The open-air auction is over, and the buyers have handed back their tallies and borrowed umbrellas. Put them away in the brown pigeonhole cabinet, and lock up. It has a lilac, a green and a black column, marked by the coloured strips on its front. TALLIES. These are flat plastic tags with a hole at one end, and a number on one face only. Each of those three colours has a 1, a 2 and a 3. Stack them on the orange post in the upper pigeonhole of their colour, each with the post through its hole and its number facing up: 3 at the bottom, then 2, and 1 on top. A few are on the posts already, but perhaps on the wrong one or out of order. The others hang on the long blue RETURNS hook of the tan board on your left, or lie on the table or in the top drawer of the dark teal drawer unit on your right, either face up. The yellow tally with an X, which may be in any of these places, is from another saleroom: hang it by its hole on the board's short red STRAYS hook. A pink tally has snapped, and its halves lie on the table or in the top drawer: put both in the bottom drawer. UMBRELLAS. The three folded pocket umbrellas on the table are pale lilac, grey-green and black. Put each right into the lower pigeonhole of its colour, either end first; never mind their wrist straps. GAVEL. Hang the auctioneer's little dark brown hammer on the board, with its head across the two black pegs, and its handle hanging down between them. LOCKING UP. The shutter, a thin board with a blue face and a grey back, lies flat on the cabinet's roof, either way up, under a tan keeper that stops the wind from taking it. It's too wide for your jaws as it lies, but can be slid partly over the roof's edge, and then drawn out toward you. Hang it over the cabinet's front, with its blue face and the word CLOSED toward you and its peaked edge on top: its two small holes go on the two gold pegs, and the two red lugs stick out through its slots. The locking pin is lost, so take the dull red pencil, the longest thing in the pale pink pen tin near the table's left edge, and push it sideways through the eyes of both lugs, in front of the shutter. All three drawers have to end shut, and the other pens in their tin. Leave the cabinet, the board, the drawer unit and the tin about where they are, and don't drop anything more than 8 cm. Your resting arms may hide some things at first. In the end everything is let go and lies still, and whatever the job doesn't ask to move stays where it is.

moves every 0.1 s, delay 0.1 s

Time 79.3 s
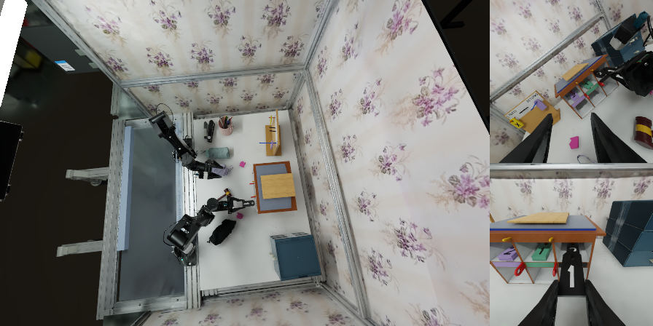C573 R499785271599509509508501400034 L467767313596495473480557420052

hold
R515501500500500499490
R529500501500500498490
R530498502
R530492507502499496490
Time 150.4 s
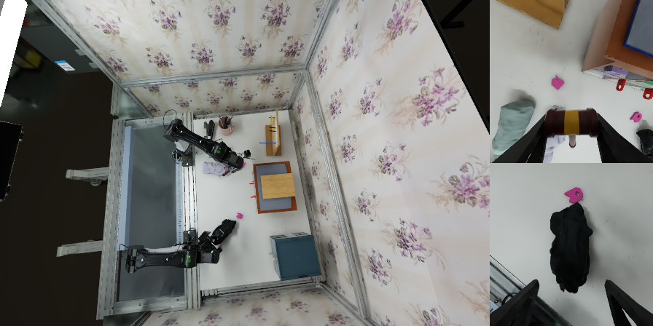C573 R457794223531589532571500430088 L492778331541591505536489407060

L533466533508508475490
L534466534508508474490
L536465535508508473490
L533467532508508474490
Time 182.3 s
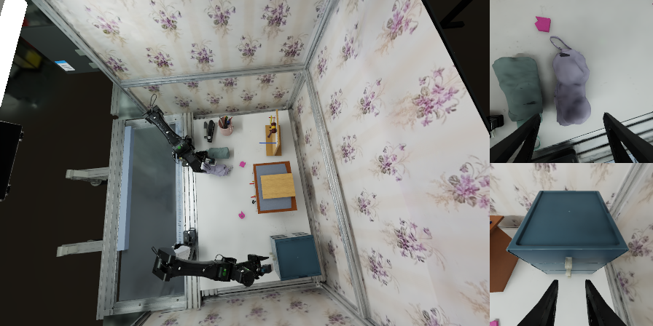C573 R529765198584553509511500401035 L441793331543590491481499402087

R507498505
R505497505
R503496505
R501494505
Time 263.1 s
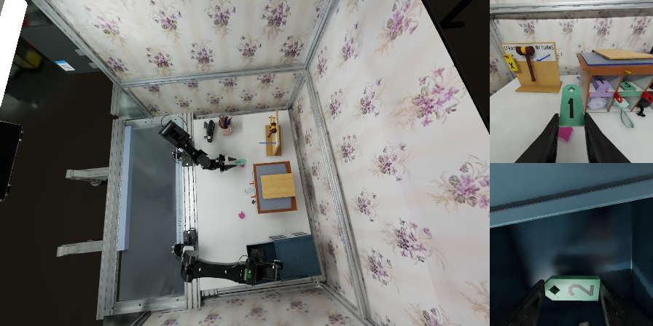C573 R520769199527596499497500400071 L486782332599510508508501400033

R495463509500501498490
R493460514500502497490
R488475526500507500490
R483489536501512503490
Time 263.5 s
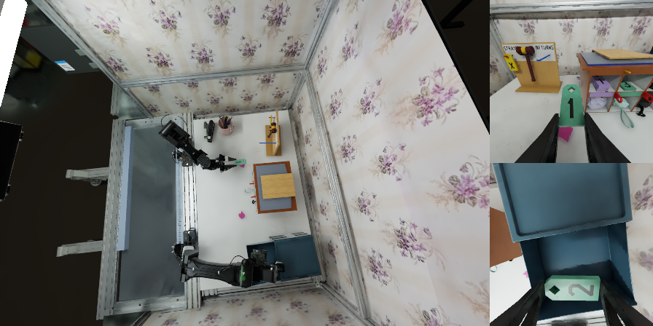C573 R521753202536593498495500400071 L486782332599510508508501400033

R479500541501515505490
R479503541502518504490
R479504538501520503490
R480507536501521503490
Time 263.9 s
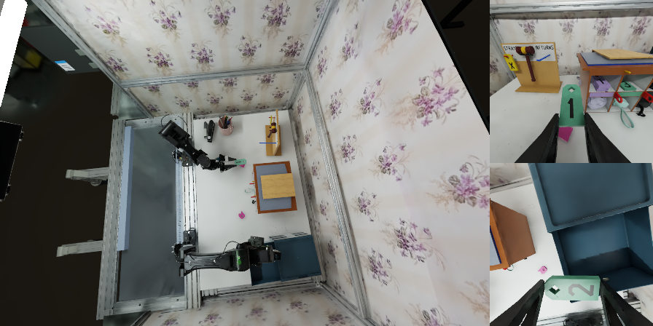C573 R516752218533594496485501401071 L486782332599510508508501400033

R486507522500517503490
R487512521500517503490
R486515523500518503490
R484519530500519503490
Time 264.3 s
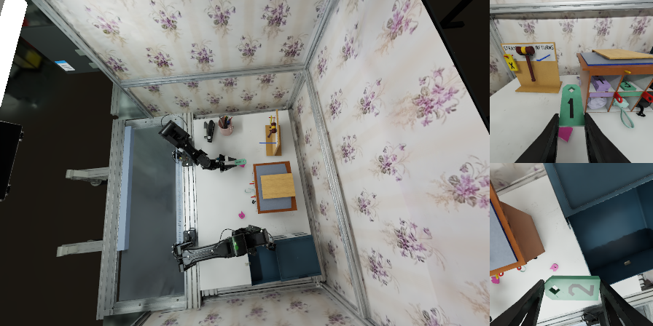C573 R512754227530595492470501404071 L486782332599510508508501400033

R487514524500514502490
R488518522500514502490
R489522521499516502490
R488528527499517502490
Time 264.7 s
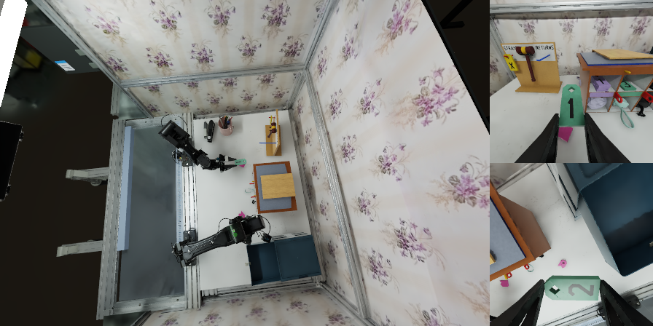C573 R508757236527596491462502408071 L486782332599510508508501400033

R492521523499512500490
R495525521499513500490
R496530521499514500490
R494536525499515501490
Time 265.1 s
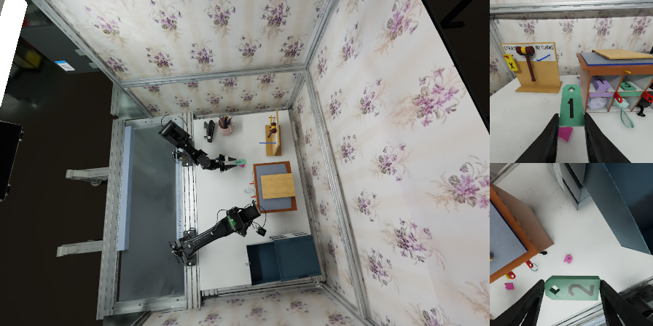C573 R503763245525596488450503413071 L486782332599510508508501400033

R496531521499511501490
R498534521499511501490
R498538521498512501490
R495544525498513502490
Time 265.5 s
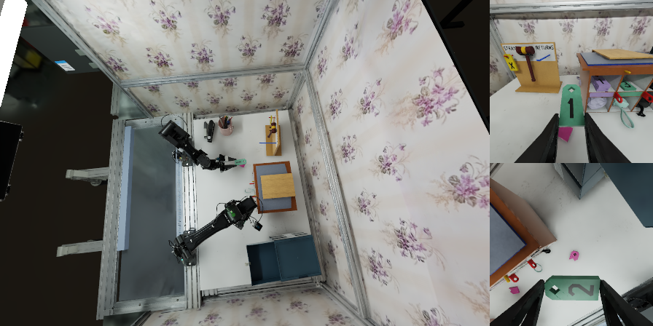C573 R500768252524596488444504417071 L486782332599510508508501400034

R496538520497510502490
R496538518498510502490
R496539518498511501490
R493546521497512502490
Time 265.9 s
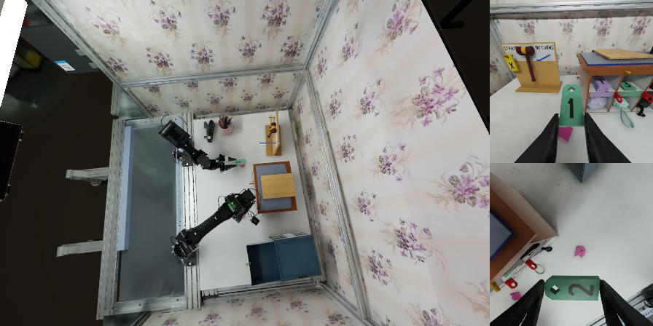C573 R498778260522597487436504423071 L486782332599510508508501400034

R494539517497509502490
R494540516497509502490
R494540516497510502490
R491547519497511502490
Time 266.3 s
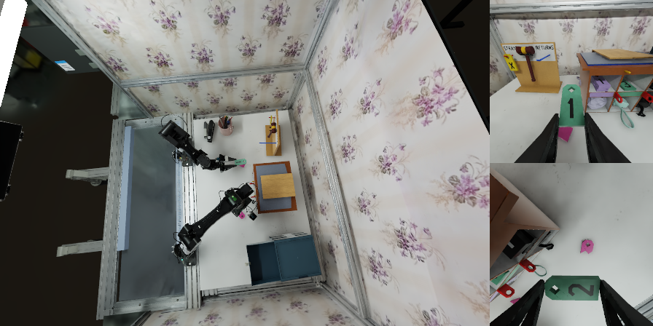C573 R497786267520597486430505429071 L486782332599510508508501400034

R491542514496508503490
R490542514497509503490
R492541515498509502490
R491544516498510502490
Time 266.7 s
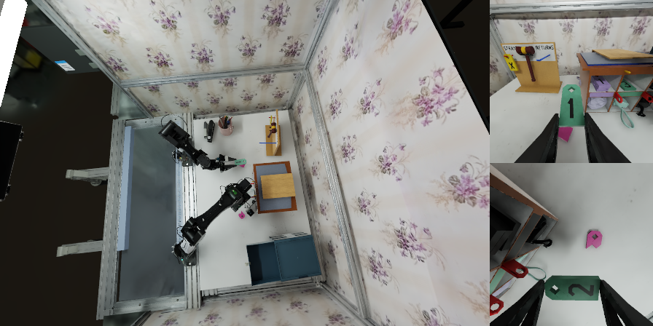C573 R495796273519597485425504434071 L486782332599510508508501400034

R490542514497508503490
R490539509497506503490
R492535504497505503490
R493532502497505503490
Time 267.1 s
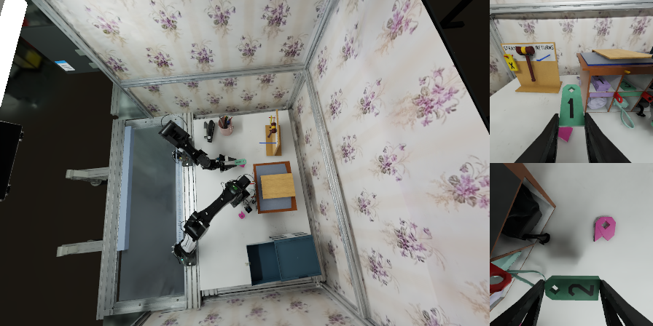C573 R494803278518597484422504438071 L486782332599510508508501400034

R492531501496504504490
R491530500496503504490
R491527499496502504490
R492524498496501504490
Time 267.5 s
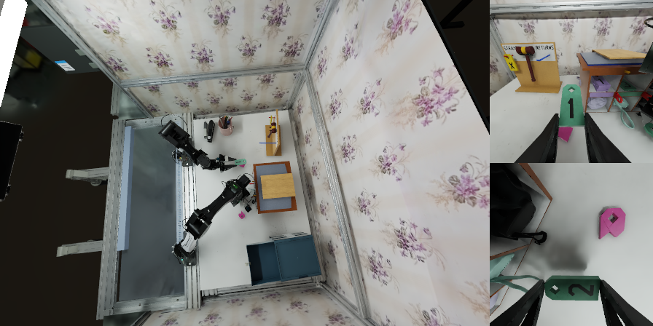C573 R493808280517597484419505441071 L486782332599510508508501400034

R492525496496501504490
R491527495496501504490
R491527494495501504490
R491524494495500504490
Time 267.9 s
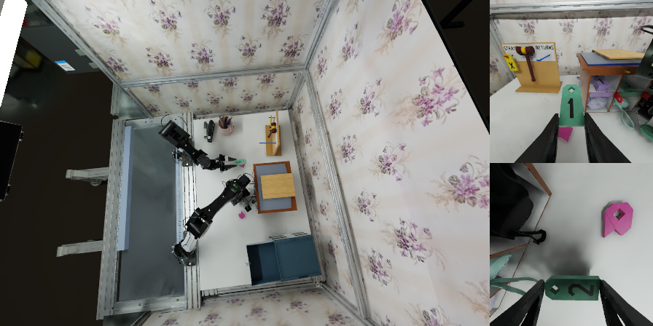C573 R494810280517597485419505442071 L486782332599510508508501400034

R492521494495500504490
R491519494495500504490
R491518494495500504490
R491518493495500504490
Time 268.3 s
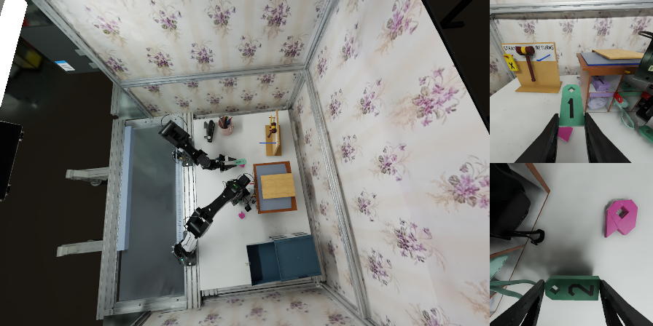C573 R494811281518597485419505442071 L486782332599510508508501400034

R491518493495500504490
R492516493496500504490
R495510496497500502490
R498503498
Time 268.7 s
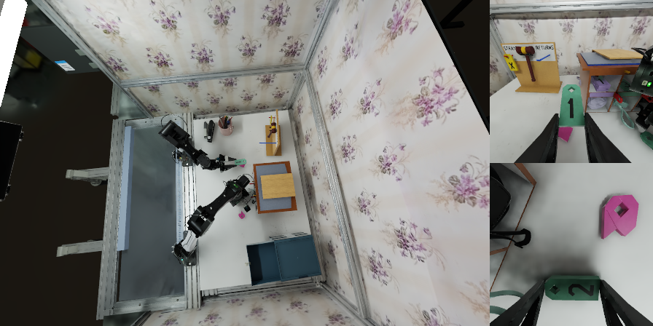C573 R492815279515597481419501441071 L486782332599510508508501400034

R499502499
R499502499
R499502499499500501518
R499502499499500501518
R499501499499500501514
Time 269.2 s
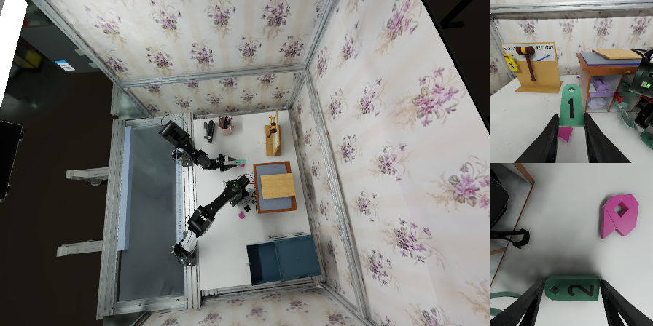C573 R491816279514597481419500442088 L486782332599510508508501400034

hold
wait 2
R498481500500499499500
R497463501500497498500
R496462501499491493500
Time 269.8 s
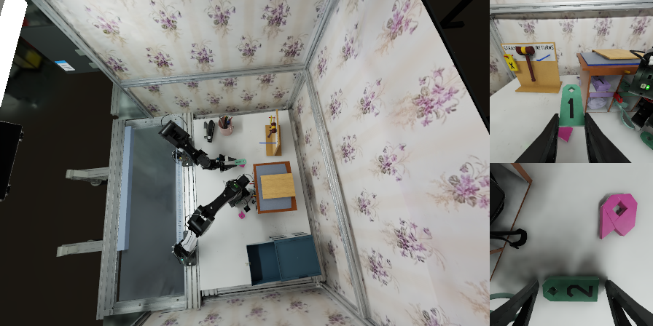C573 R490815278513597479419498441088 L486782332599510508508501400034

R499463502501485488500
R500468500501480483495
R503475499501478481495
R508479502501476478494
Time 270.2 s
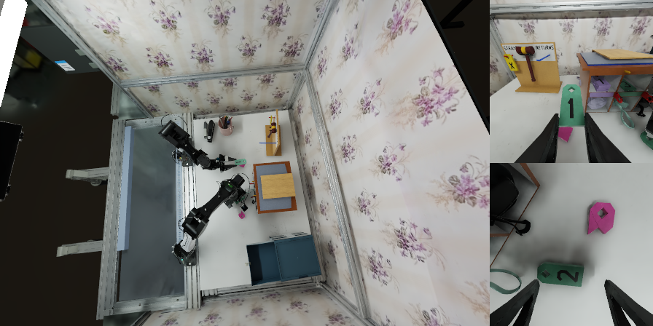C573 R486810277522595479429501429084 L486782332599510508508501400034

R511480505502476477500
R512478507503475476495
R513476509504475476500
R513475510505476475495
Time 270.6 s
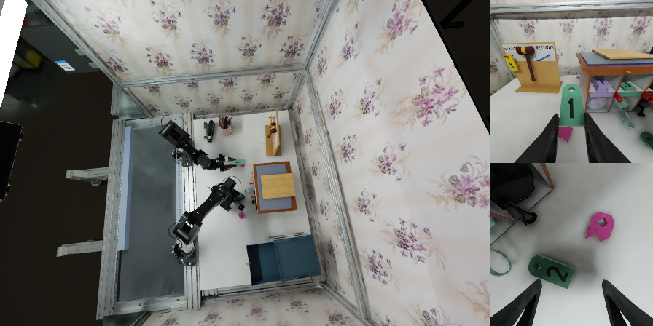C573 R483810274540590484449507414078 L486782332599510508508501400034

R513474512505476475500
R513474512505476475495
R513473513505476475500
R512472513505476475495
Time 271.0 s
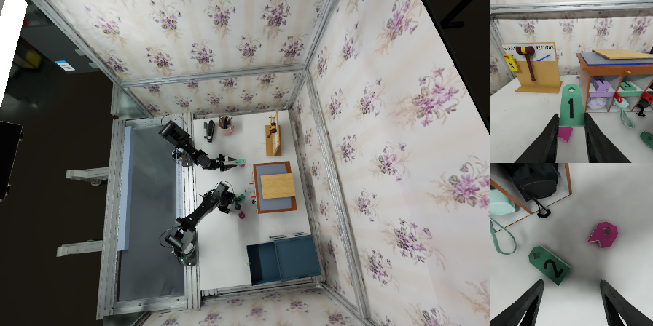C573 R482810272553584493470511405074 L486782332599510508508501400034

R512471514505476475500
R511470515506475475500
R511469515506475475500
R510468515507475474494
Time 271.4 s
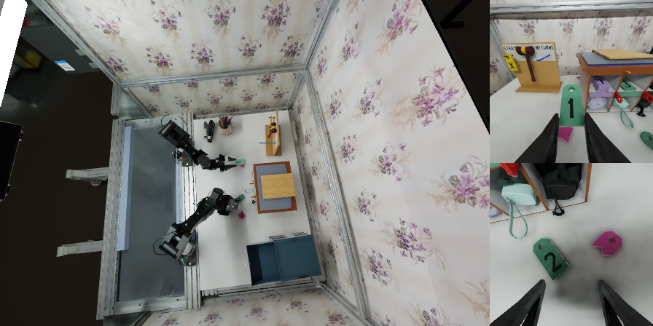C573 R480811270564576505495511401070 L486782332599510508508501400034

R509467517508476474494
R508466518508475474494
R508464519509475475500
R507463520510474475500
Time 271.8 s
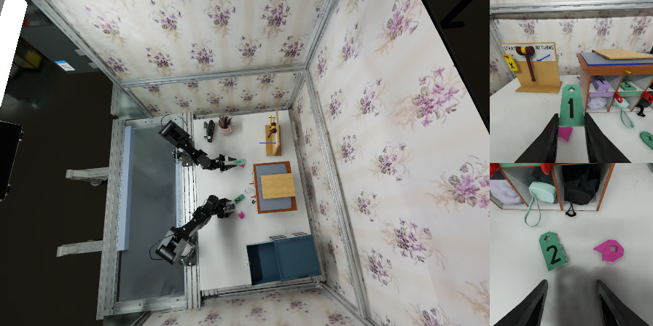C573 R478812269572565522524506403062 L486782332599510508508501400034

R506462520510474475500
R506462519510474475494
R506462520511474476494
R509468521511480480500
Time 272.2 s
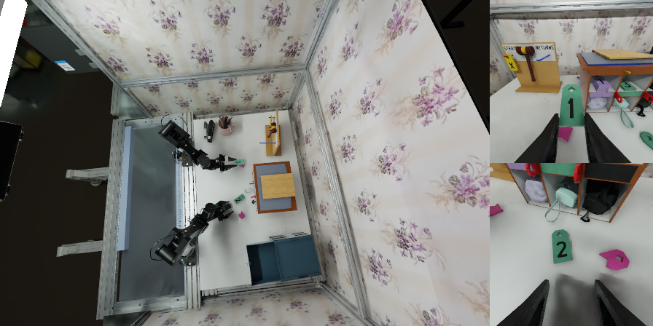C573 R477811268573555540547501412057 L486782332599510508508501400034

R510472522511486484500
R510473523511490486500
R510474519511493488500
R511476516510495489500
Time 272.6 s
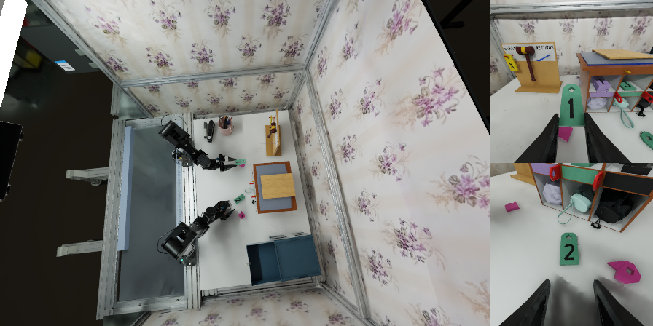C573 R478812271572551547556499417057 L486782332599510508508501400034

R511478514510497490500
R511478514510497490500
R511475513510498491500
R511472513511498491500
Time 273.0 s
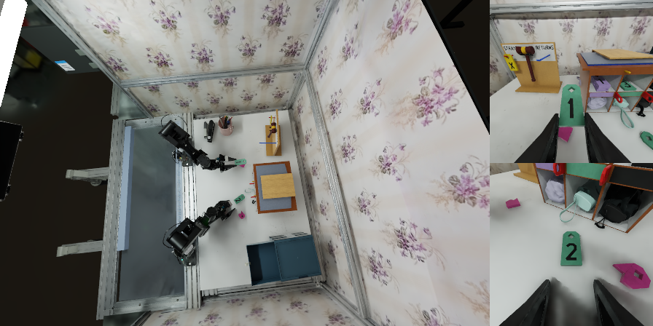C573 R478814272571550549558497419057 L486782332599510508508501400034

R510472512510498491500
R509472512510498492500
R509473511509499492500
R509473511509499492500
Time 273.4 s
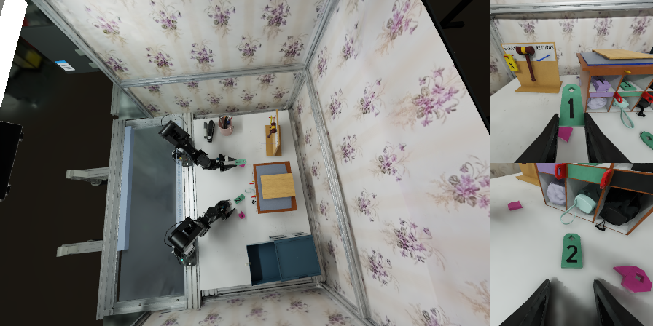C573 R479814272571549550559498419057 L486782332599510508508501400034

R508474510509499493500
R507478508508499494500
R504483506506500496500
R502490504504500497500
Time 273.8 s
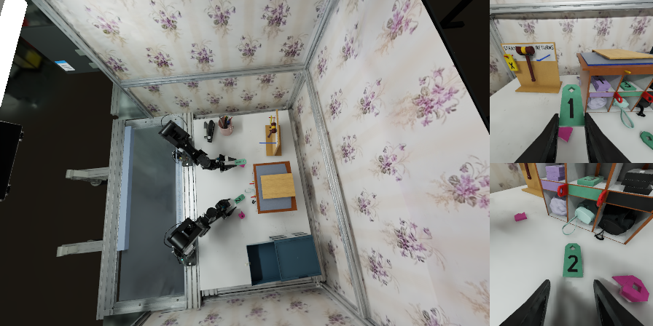C573 R481809274573542554559500419057 L486782332599510508508501400034

R501495502
hold
R499502500
R498503500
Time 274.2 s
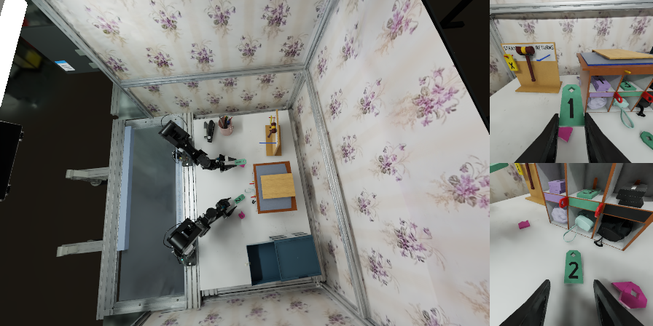C573 R482807275574539555559501419057 L486782332599510508508501400034

R499503499
R500503498
R500503498
R499503499
R499503499
R500503498
R500503498
R500503498
R499503499
R499503499
R499502499
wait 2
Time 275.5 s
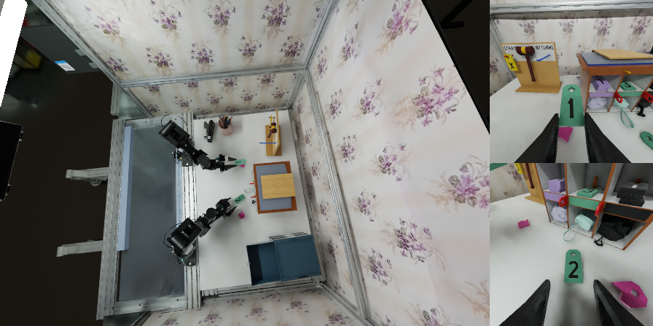C573 R481807275574539554559501419057 L486782332599510508508501400034

hold
R504507501
R507512503
R509513505
R511505508
R509497508503500497500
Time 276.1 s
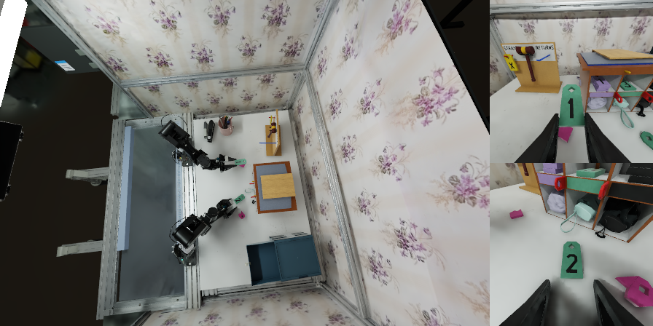C573 R483814274574543552558499419057 L486782332599510508508501400034

R507496509503499497500
R506498508503499498500
R506501507502499498500
R506502507
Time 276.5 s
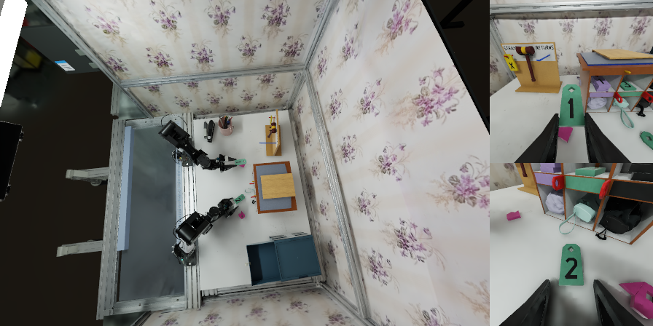C573 R484814276574542552558500418057 L486782332599510508508501400034

R506502506
R504502504
R502502502
R501502501
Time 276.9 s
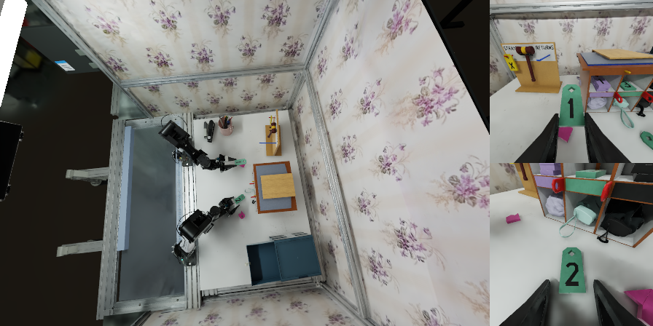C573 R485814277575540553558500418057 L486782332599510508508501400034

R501502501
R500502501
R500502501
R499502501
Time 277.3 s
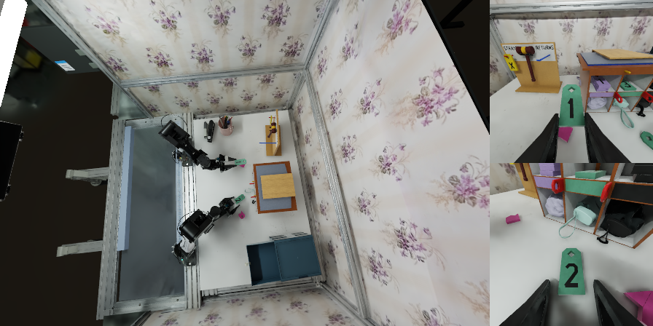C573 R486814277575539553558500418057 L486782332599510508508501400034

R499502500
R499502500
R499502500
R499502500
R499502500
R499502500
R499502500
R499502500
R499502500
R499502499
R499502499
R499502499
R499502500
R500502499
R500502499
R499502499
hold
R499502499
R500502499500500501465
R499502499500500501465
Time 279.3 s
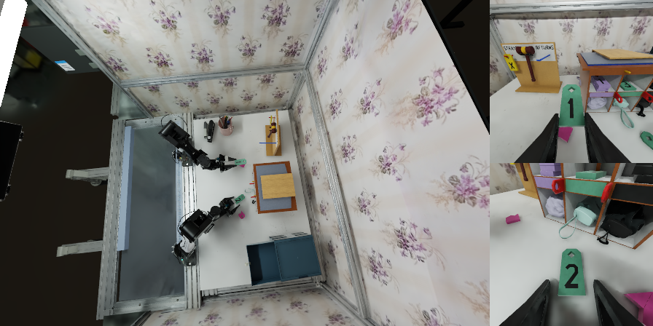C573 R486814278574539554559501419041 L486782332599510508508501400034

R500502499499500500481
R500502498499501500489
R500502498499501501489
R500502498499501501489
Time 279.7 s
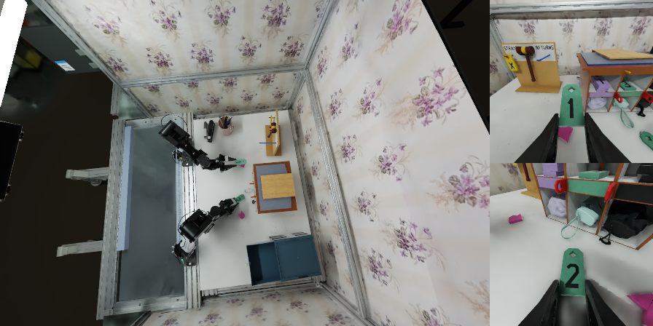C573 R486814278574539555559500419033 L486782332599510508508501400034

R501483500500503500490
R502465502500505499490
R505457507502512496490
R509453514505517491490
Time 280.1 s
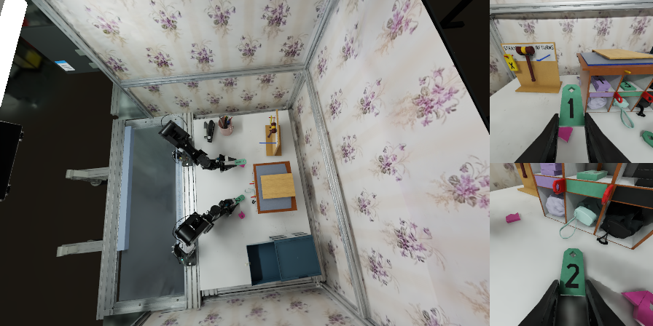C573 R485809278576541551556498417033 L486782332599510508508501400034

R512459517507522489490
R515458514508526488490
R517453511510528487490
R517451511511529486490
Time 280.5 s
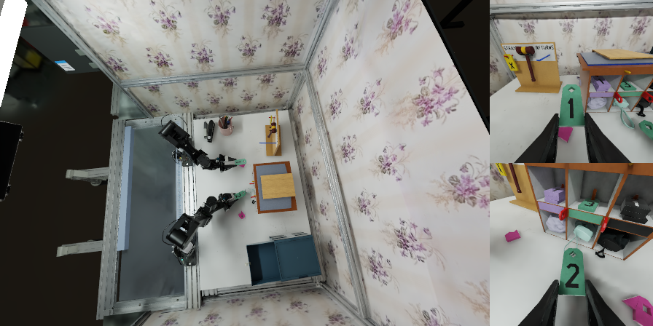C573 R487803284585536539544494410033 L486782332599510508508501400034

R515452509510529487490
R513455509510529487490
R513464503509523490490
R513474498508517492490
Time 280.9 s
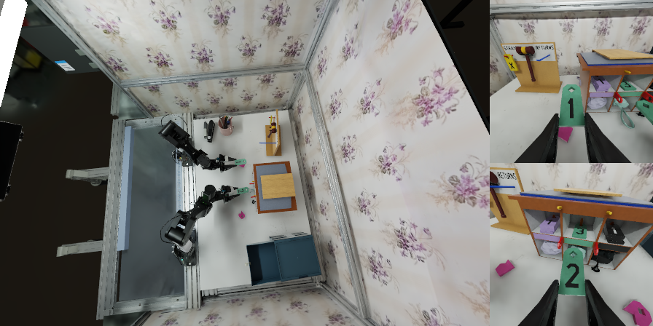C573 R491792291595524520522495403033 L486782332599510508508501400034

R512481494506511494490
R512482498507508495490
R513479502508506495490
R514477504509506495490
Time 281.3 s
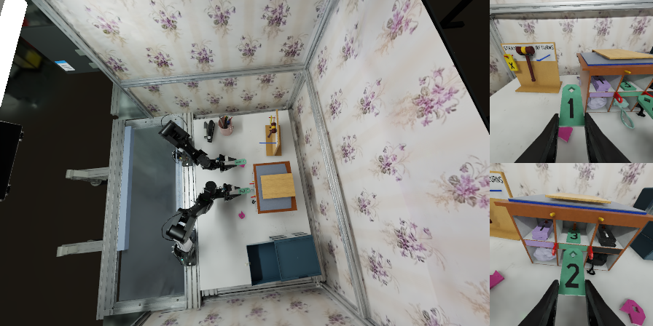C573 R493791290597522511512493401033 L486782332599510508508501400034

R512478504509505495490
R508481502508504495490
R506482501508503495490
R505482502508503495490
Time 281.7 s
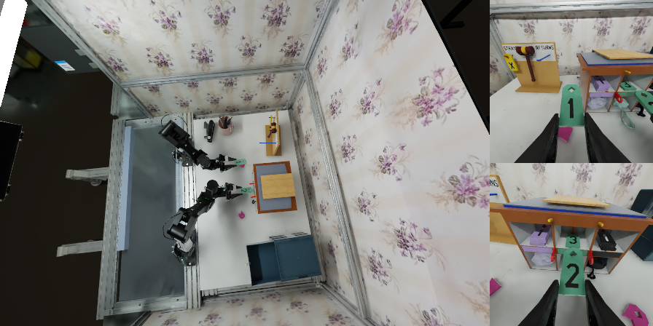C573 R495790290597521509510493401033 L486782332599510508508501400034

R505481502508503495490
R505481502508503495490
R504481502508502496490
R503484502507501496490
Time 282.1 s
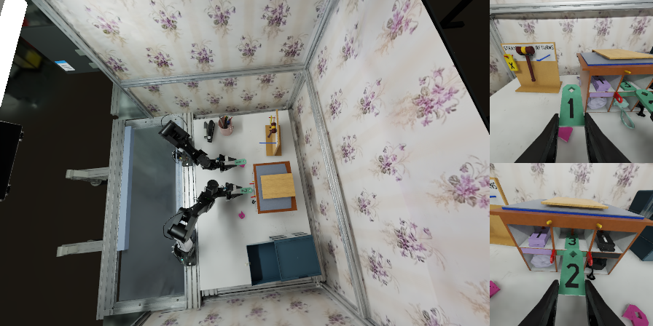C573 R496789290598519508508496400033 L486782332599510508508501400034

R502488502505501498490
R501491502504500498490
R500494501
R499496500
